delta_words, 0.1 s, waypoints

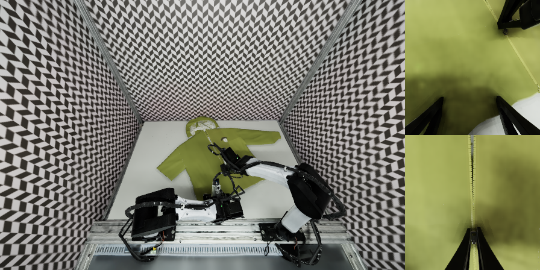R 136 766 353, -13 92 37, 93 -1 36, 10. L 65 770 201, 3 78 63, 100 -6 2, 85. Camera 797, -1 78 63, 100 1 0

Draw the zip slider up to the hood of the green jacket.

R left 20 up 10 away 50 tipaway 1 ccw 3 close 10 L left 6 down 10 near 2 tipnear 2 cw 1 tipleft 2 close 1
